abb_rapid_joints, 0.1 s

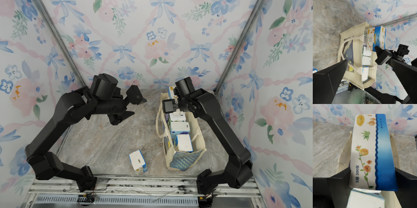R joints 32 82 101 -70 13 16, 310 -158 340, 64 14 -76, 20 -98 0, 51. L joints -50 84 116 -70 3 -73, 222 29 420, 47 -64 -61, 15 -62 77, 86. Camera -126 -51 867, 63 1 -77, 3 -100 1
T_ROB_R: MoveAbsJ [32.1,82.0,101.3,-70.4,12.7,15.8], vmax, fine, tool0;
T_ROB_R: g_MoveTo 51.4;
T_ROB_L: MoveAbsJ [-49.8,83.5,115.9,-69.9,3.2,-73.3], vmax, fine, tool0;
T_ROB_L: g_MoveTo 86.0;

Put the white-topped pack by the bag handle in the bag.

T_ROB_R: MoveAbsJ [32.2,82.8,102.3,-71.6,12.9,16.6], vmax, fine, tool0;
T_ROB_R: g_MoveTo 11.5;
T_ROB_L: MoveAbsJ [-50.0,82.9,114.7,-69.2,3.1,-73.5], vmax, fine, tool0;
T_ROB_L: g_MoveTo 85.7;
